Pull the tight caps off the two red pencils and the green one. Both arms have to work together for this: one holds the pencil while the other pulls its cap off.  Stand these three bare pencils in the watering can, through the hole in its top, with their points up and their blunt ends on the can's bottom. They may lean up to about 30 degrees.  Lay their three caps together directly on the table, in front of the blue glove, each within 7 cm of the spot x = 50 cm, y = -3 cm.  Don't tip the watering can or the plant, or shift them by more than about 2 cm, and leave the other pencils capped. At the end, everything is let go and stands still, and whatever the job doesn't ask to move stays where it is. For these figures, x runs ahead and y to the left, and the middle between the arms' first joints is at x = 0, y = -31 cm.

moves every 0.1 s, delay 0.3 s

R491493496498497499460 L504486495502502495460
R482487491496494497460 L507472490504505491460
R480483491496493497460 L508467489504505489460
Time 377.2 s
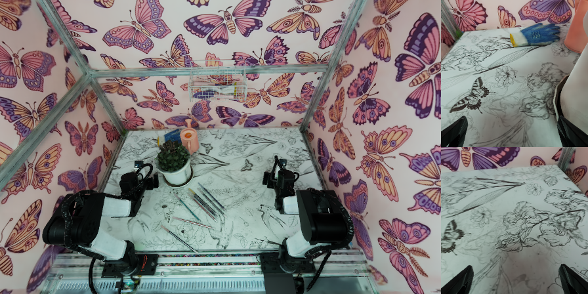C550 R568705371514547587599497486086 L405704375491539591599509506087

R471485488494490495477 L510464487504506487476
R467494485490489493486 L513471485501508486485
R466500483489489492500 L512476485500508486500
R466501481489488491500 L513472486501508486500
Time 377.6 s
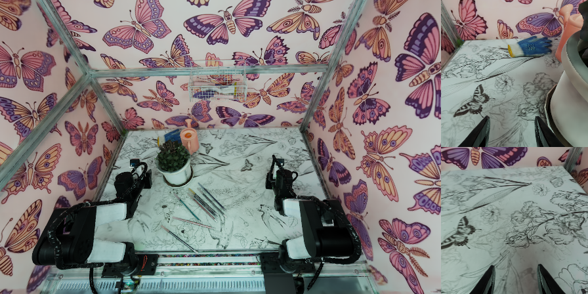C550 R563700369509548587600496492037 L406694373496533594600501504036

R467502481489489491500 L514470487501508485500
R467500482489489491500 L514468488502508486500
R465499482490488491500 L514462490503508486500
R465498481490488490500 L516461492504508486500
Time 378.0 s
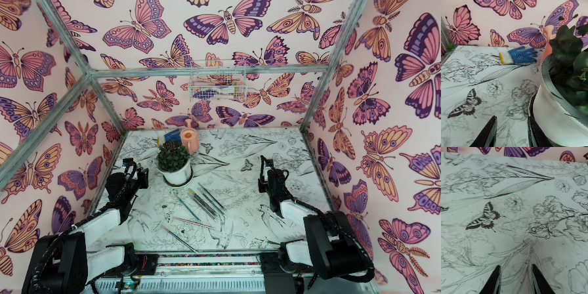C550 R550701364500558582599489508034 L409686368506531595599489497033

R467499480490488491500 L517462493503508486500
R467498480490488490500 L520462495504508486500
R467498480490488490500 L522461497504507486500
R467499481490489491500 L523461498504507487500
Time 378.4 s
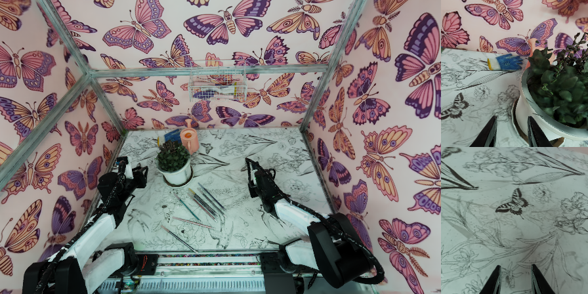C550 R537701358492566574595484525034 L413675365516525595597477490033

R467501480489489491500 L527459500505507487500
R467504479488489490500 L528457501505506488500
R469503479489490491500 L527459502505506488500
R467503479489489491500 L525458503505504488500
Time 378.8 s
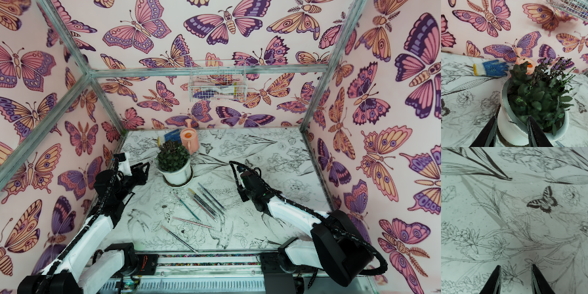C550 R525700354487574566589479541034 L419666365524520595593466484033

R468502478489489491500 L523457504506503488500
R468502479490490491500 L522459504505503489500
R467502479489489491500 L522458505506502488500
R466503478489489491500 L522456506506502488500
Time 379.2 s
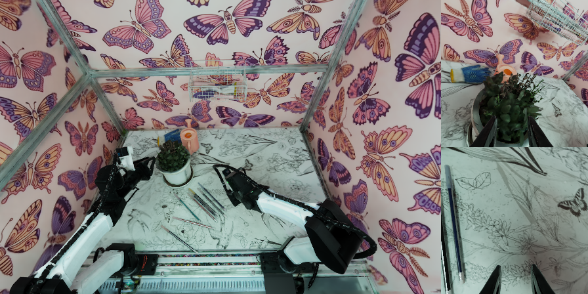C550 R513700348484582556580478556034 L429657365534514593587456475033

R468502478489489491500 L522456505507502488500
R466503475488488492500 L512463505506500491500
R466503474487488491500 L504471503506499494500
R467503474487488492500 L499478502505498496500
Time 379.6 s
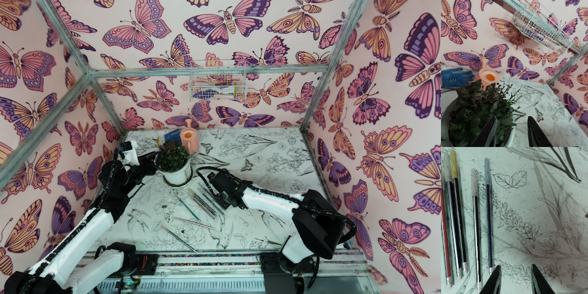C550 R500700344484587546570477568034 L437649366539509592580448471033

R467504473487487491500 L499481502505499497500
R468504472486486490500 L499482501505499498500
R469504473487486490500 L499482501505499498500
R468504471486485490500 L500484501505499499500
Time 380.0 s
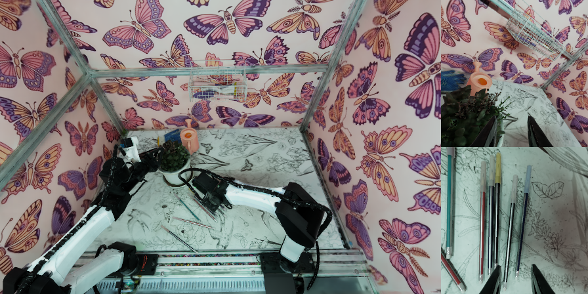C550 R487701339485592535559480578034 L438646367539507592579446471033

R469505469486484489500 L500488500504500499500
R471504470486485489500 L500494500
R473508470486485489500
R478510471487486489500
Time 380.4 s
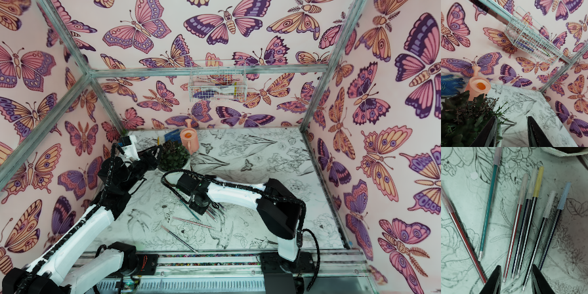C550 R474701334487596524547485587034 L438642367538503592578446469033

R482511474488487489500
R491509478490490491500
R497511481492492492500
R501513484493494493500
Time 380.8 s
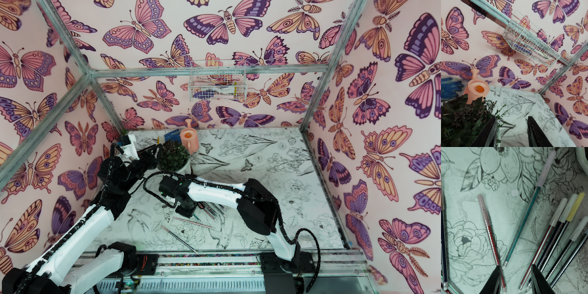C550 R462703329491599513535491593034 L438642367538502592578446469033

R500514486494494494500
R498515488495495496500
R498513488496495496500
R497511489496496497500
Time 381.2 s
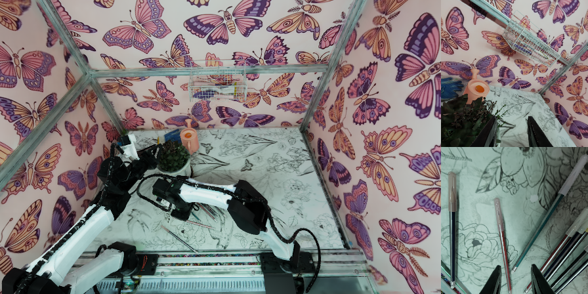C550 R460706327495600508530494595034 L438642367538502592578446469033

R496510490496496497500
R496511490496496497500
R497509491496496498500
R499506490497497498500
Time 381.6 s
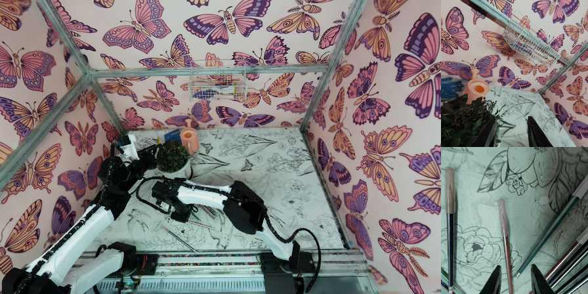C550 R459709326497600506528495596034 L438642367538502592578446469033

R499504491497497498500
R499504491497497498500
R500504492497497498500
R500504492497497498500
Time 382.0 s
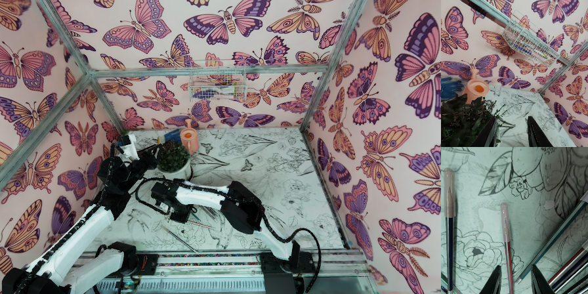C550 R458710326497600506527495596034 L438642367539502592578446468033

R501503493498498498500
R501502495
R501500497
hold
hold
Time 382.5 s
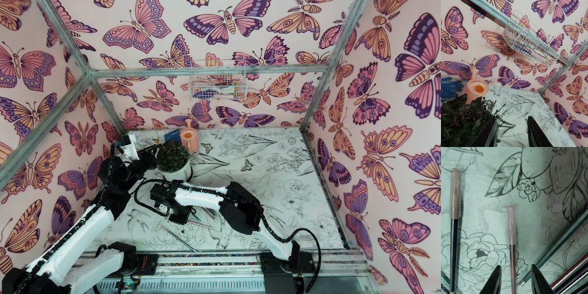C550 R457711324497600504525497597034 L438642367539502592578446468033

hold
hold
hold
hold
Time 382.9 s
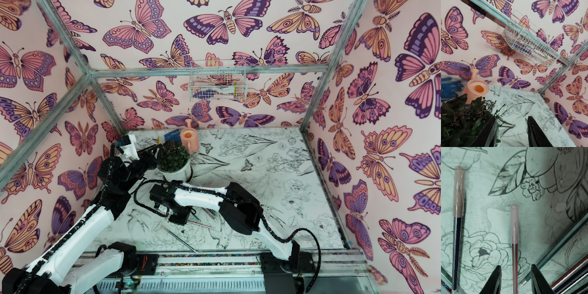C550 R457711324498600503524497597034 L438642367539502592578446468033

R498508501501500502500
R495515502501499504500
R498519501501499502500
R500518500500500501500
R502518499500500499500
R506520498499500497500
R510522496498500495500
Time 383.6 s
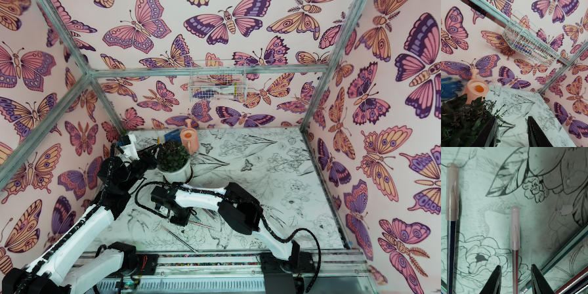C550 R457715324497600504524497597034 L438642367539502592578446468033

R513521495498500494500
R510515496498500496500
R510515496499500496500
R510515496499500496466
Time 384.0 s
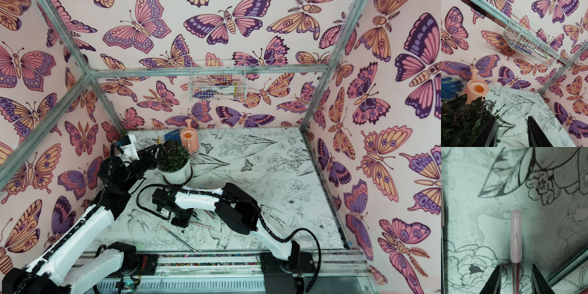C550 R458718323499600503524497597034 L438642367539502592578446468033

R510515496498500496466
R510512497499500496486
R510512497499500496494
R511512497499500496494
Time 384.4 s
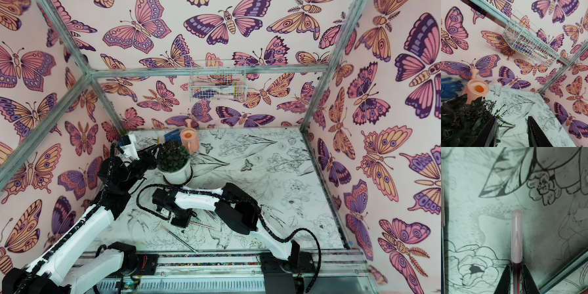C550 R458718323499600503524498597006 L438642367539502592578446468033

R510512497499500496494
R509497498499501498494
R507482500500501500494
R506471501500501502494
R508458506501503507494
R507445513503505513494
R504449513503505514494
R509453520504507518494
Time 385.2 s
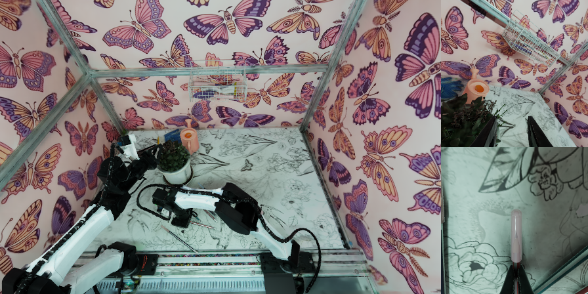C550 R459717322500600502524498597006 L438642367539502592578446468033

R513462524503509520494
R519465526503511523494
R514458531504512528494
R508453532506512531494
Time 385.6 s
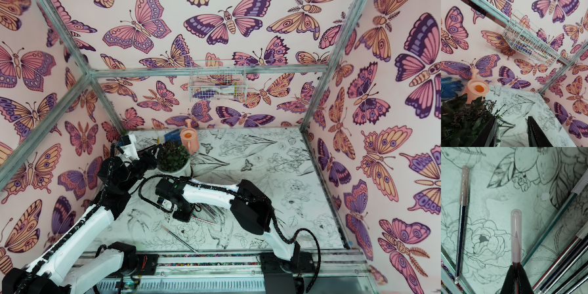C550 R464705326488599504529500596006 L438642367539502592578446468033

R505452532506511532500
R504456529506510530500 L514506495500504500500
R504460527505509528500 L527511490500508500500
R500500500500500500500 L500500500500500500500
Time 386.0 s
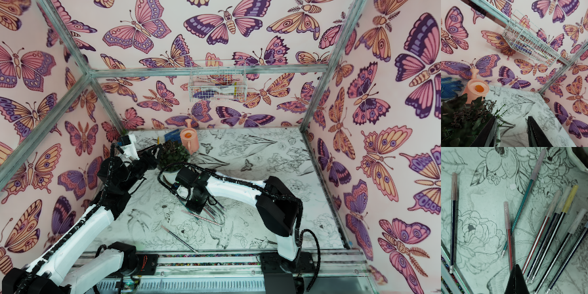C550 R472696334467594509540505591000 L438642367539502592578446468033

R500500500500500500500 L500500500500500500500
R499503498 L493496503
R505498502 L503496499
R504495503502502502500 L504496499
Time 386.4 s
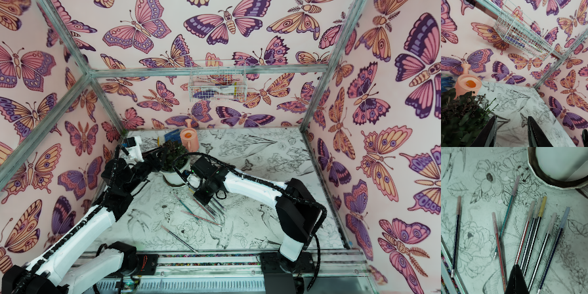C550 R474692337458590511544509590000 L440644366541503591577446467033

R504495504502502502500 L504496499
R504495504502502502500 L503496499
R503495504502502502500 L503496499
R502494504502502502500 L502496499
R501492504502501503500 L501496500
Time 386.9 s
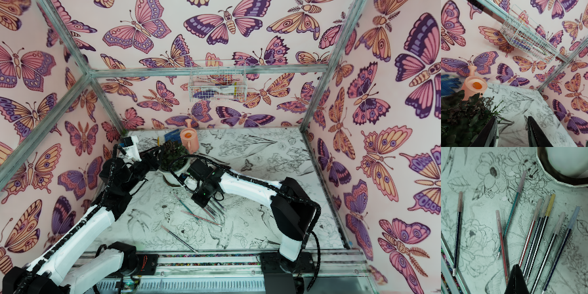C550 R474693336459591510543509590000 L440644366541503591577446467033

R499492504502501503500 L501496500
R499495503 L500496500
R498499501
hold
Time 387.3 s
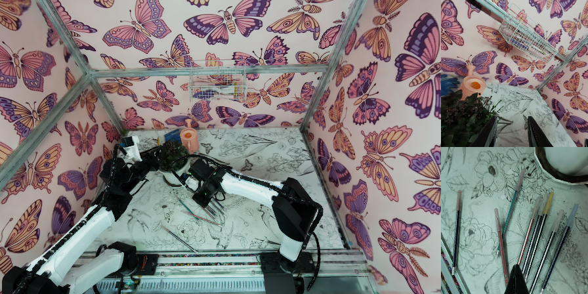C550 R475692337458590512544509589000 L441643366542503591577446466033

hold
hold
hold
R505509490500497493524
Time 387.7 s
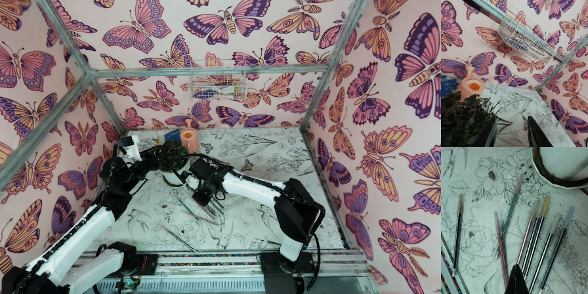C550 R475691337457589513544509589000 L441642366542502591577446466033

R510517482499495486524
R515524475498493480517
R518529469498491476500
R518532471498491476500
R517530477498492479500
R514525483499494483500
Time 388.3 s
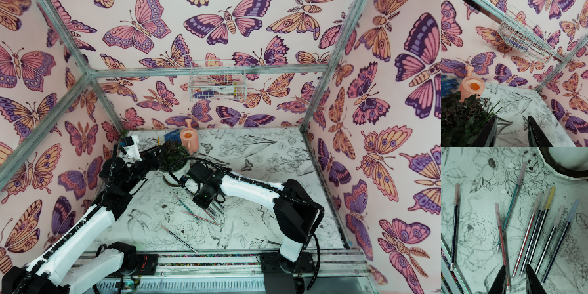C550 R477695332467594510541504591023 L441643366542502591577446466033

R511522489499495486500
R509521491500496489500
R508520492499496490500
R508519492499497492500
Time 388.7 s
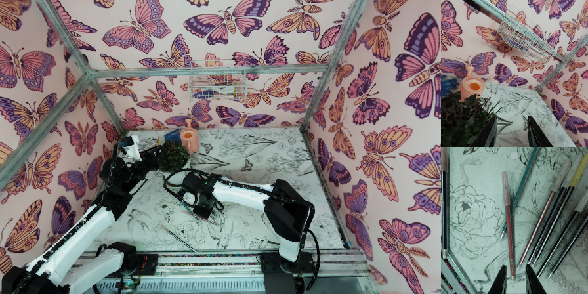C550 R479701326481598508536500593023 L441643366542502591577446466033

R507519492499497492500
R507519492499497493500
R505519493499497493500
R505519493499497493500
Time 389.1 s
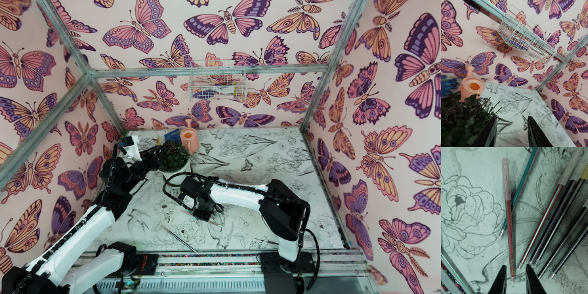C550 R481704325485599507535498594023 L441643366542502591577446466033

R504515494499497494500
R504513495499497495500
R504510495499498495500
R504510495499498495500
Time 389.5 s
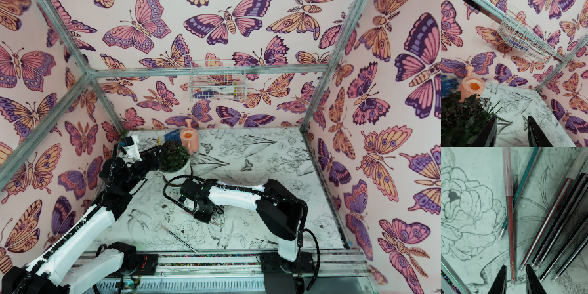C550 R481707325488599507534497594023 L441642366542502591577446466033

R505510495499498495500
R505509495499498495500
R504508496499498496500
R504505497499498497500
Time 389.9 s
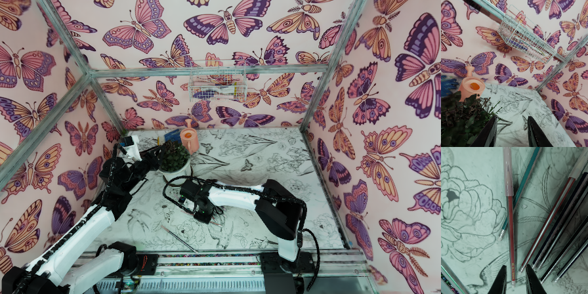C550 R481708325488599507534497594023 L441642366542502591577446466033

R504503498
R503501498
R502500499
hold
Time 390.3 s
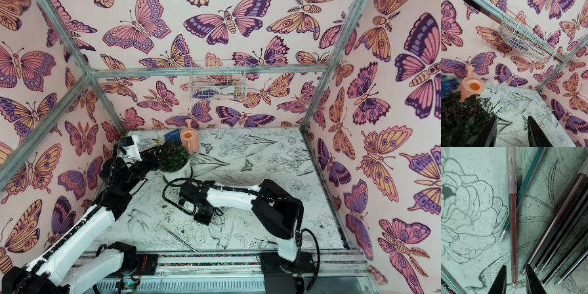C550 R481710324491599507532497595023 L441642366542502591577446466033

hold
hold
hold
R495508500501501502500
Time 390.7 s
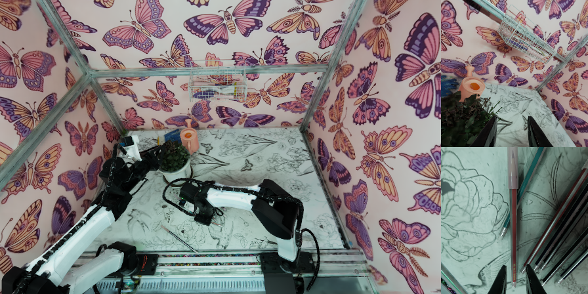C550 R482710323492599506532497595023 L441642366542502591577446466033

R491516499502502504500
R492520498501502503500
R494520500501502503500
R496515502500502502500
R498512501500502501500
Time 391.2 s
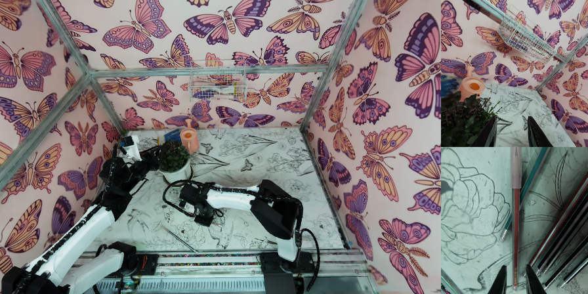C550 R482714322492599506531497595023 L441642366542502591577446466033

R499511501
R500509501500502500500
R501507500499502499500
R503508499499502498500
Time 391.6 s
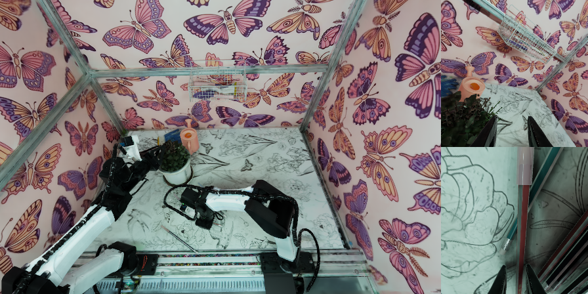C550 R482718322493600506531497595023 L441642366542502591577446466033

R505510498499502497500
R507512497498502496500
R507511497498503497500
R507511497498502496500
R507511497498502496477
R507511497498502496477
R508511499499503496491
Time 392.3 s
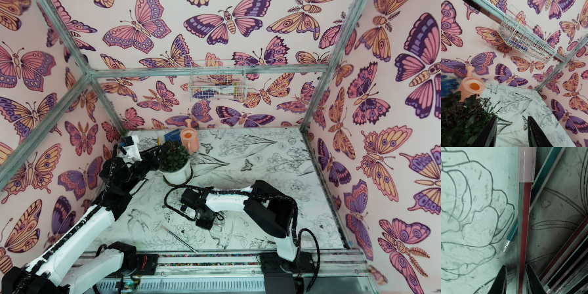C550 R482718322493600506531497595023 L441642366542502591577446466033

R508511500499503496494
R508511500499503496494
R508511500499503496494
R508511499499503496494
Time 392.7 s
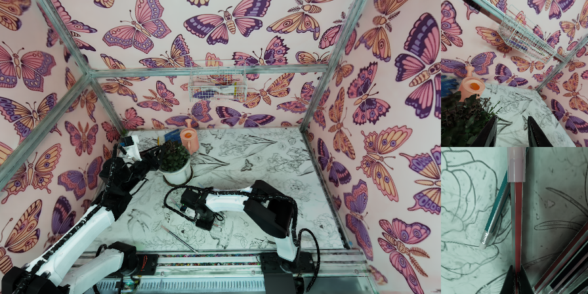C550 R482718321492600505530498595006 L441642366542502591577446466033

R508511500499503496494
R508511500499503496494
R508511500499503496494
R508511500499503496494
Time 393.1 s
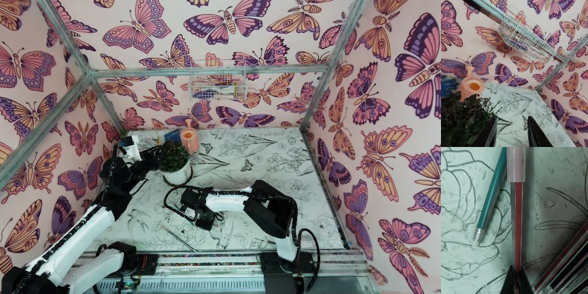C550 R482718321492600505530498595006 L441642366542502591577446466033

R508511500499503496494
R508511500499503496494
R508511500499503496494
R506496502500503498494
R504482504500503500494
R502473506501503501494
R499460511502505507494
R494448516504506513494
R494447522505508520494
R496452525505510524494
R498461524504510526494
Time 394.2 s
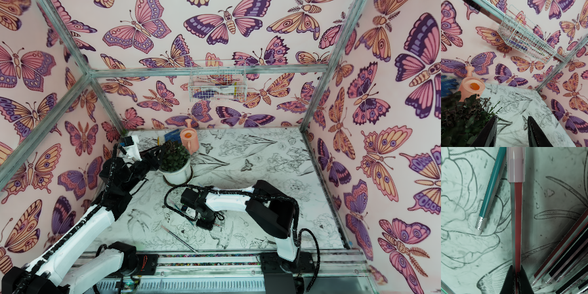C550 R484713321493600505531497595006 L441642366542502591577446466033

R499469522503510527494
R495469523503509528494
R492466525504509530494
R489465525505509530494 L514506495500504500500
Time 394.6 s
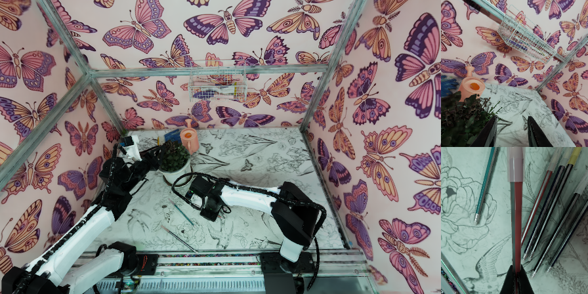C550 R487703328475596511541500591006 L441642366542502591577446466033

R489464523505508530494 L527512490500508500500
R488467519504507526494 L531514489500509500500
R488467520504506526494 L533520489500510500500
R489466521505507527494 L534525489499510500500
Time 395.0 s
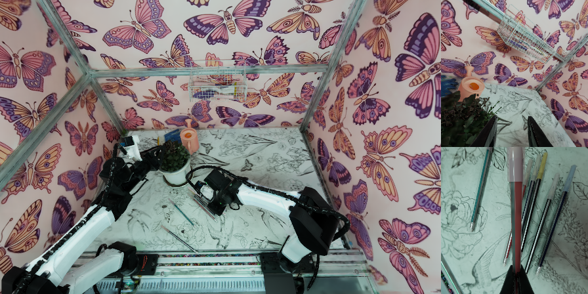C550 R490698333457589517549507587006 L444642365545502589576446463033

R491467519505506525494 L531525491499509500500
R492464520505507526494 L532525490499509500500
R491461522506506527494 L532523490500509500500
R492463520506506525494 L531521490500509500500
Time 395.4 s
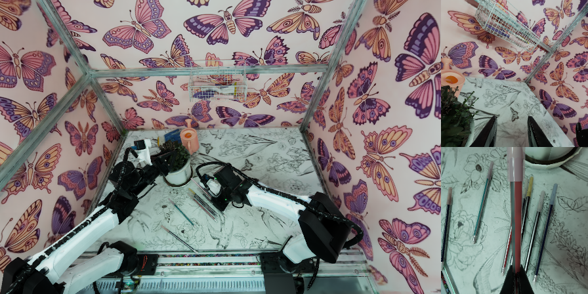C550 R491696337444580522553514584006 L456646360556502583570446454033

R493462520506506524494 L528520492500508500500
R492462518506505524494 L524517495500506500500
R493462518506505523494 L522516496501505500500
R494465516506504521494 L518516497500504500500
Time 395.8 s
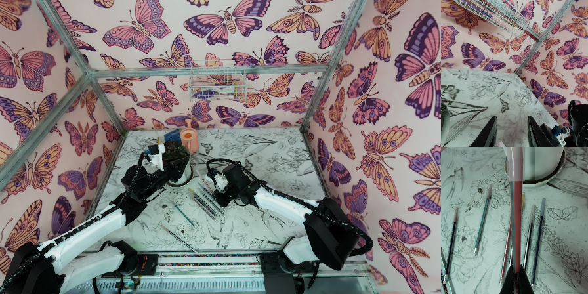C550 R491692341434570528556521580006 L466651357564502576565446447033

R494465515506503519494 L514514500
R495466514507503518494 L511512502
R496466513507503517494 L509512503500501500500
R496467512506503517494 L508510504
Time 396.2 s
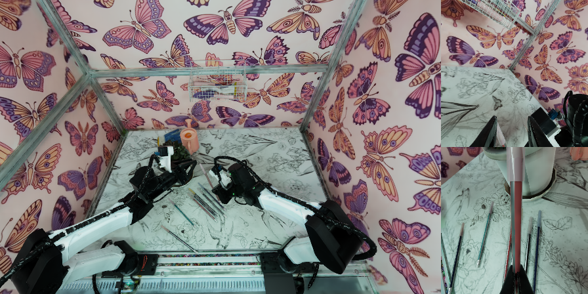C550 R491689344427561532557527578006 L473653356569502573562446443033

R497467512506503516494 L508507504
R497468512506503516494 L510505504
R498469510506502514494 L509503503501501499500
R497471508506501512494 L506500503
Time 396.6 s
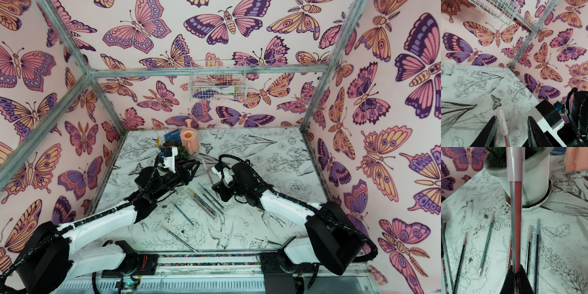C550 R491687347424554536557531576006 L475656356569503572562446443033

R497472507506500511494 L503498503
R497474505506500509494 L502498502
R498476505506500509494 L502499502
R499478504505500508494 L502501501
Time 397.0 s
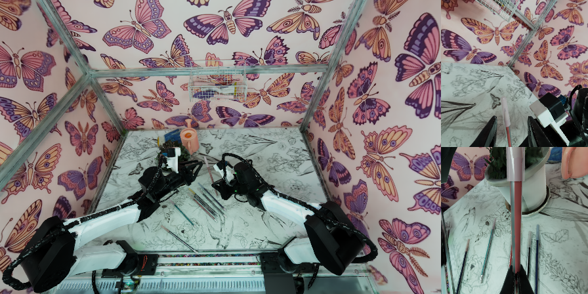C550 R491685348422549538557533575006 L477657357570503571561446442033

R499478504505500508494
R498479504505500507494
R498486503504500505494
R499494501
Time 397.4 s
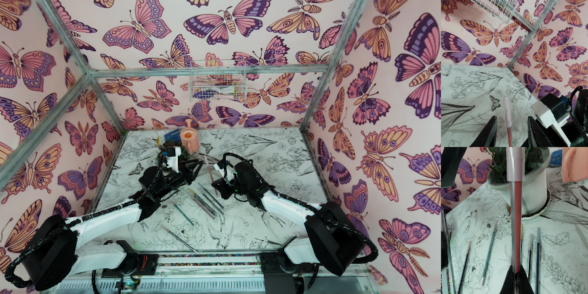C550 R491683349420546539556534575006 L477656357570501571561446442033

L500502500
L500502500
L500502500
hold
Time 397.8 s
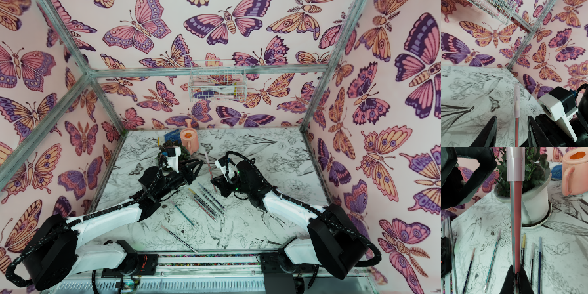C550 R490679349418541540554534577006 L478656357570501571560446441033

hold
L500502500
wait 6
L510499506500501502500
L520496512501502503500
L523495515501501502500
L518495514
L509497510
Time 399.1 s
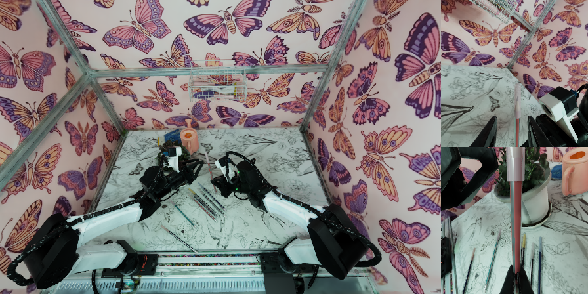C550 R490679349418541540554534577006 L480657359571502571560446441033

L504497507503499501500
L501494504503499501467
L500493502504500500467
L500492502504500500487
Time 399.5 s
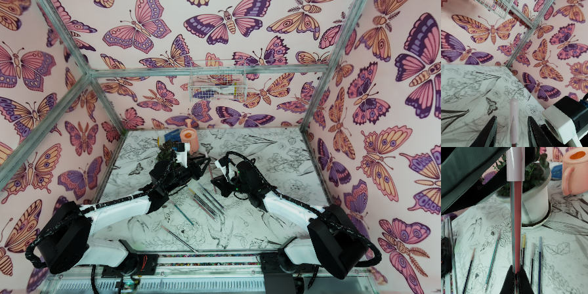C550 R490680349418541540554534577006 L485657362571504570560446441033

L500493502504499500493
L500493502503499500493
L499493502503499500493
R500500500499500499516 L499493502
